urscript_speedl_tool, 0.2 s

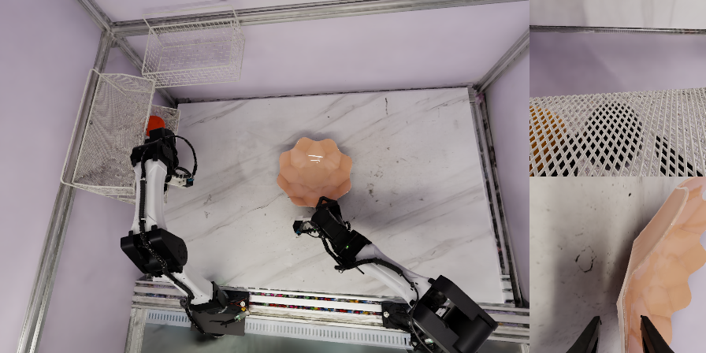R 42 927 172, -19 70 69, -18 -72 67, 35. L -510 807 234, -69 71 -14, 7 -13 -99, 63. Camera 977, -16 95 28, 99 16 0

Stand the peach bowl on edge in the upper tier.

speedl(in_tool([-0.003, -0.005, -0.065, 0.00, 0.00, 0.00]), a=5) # right
rq_move(155) # right
speedl(in_tool([-0.025, 0.000, -0.061, 0.13, -0.11, -0.03]), a=5) # left
rq_move(82) # left
